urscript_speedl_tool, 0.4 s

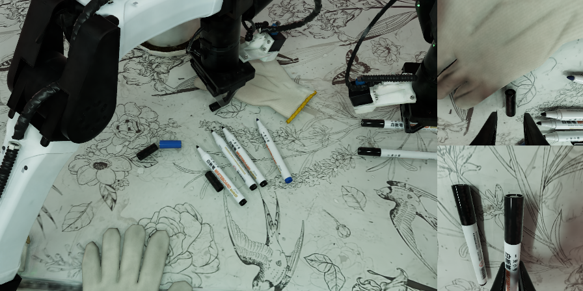R 308 670 436, 1 100 -1, 7 1 100, 12. L 0 665 492, -1 100 -1, 54 0 -84, 28. Camera 703, 0 86 51, 100 0 0

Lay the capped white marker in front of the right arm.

speedl(in_tool([0.000, -0.001, 0.027, 0.00, 0.00, 0.00]), a=5) # right
rq_move(255) # right
speedl(in_tool([-0.006, 0.000, 0.048, 0.00, 0.00, 0.00]), a=5) # left
rq_move(178) # left
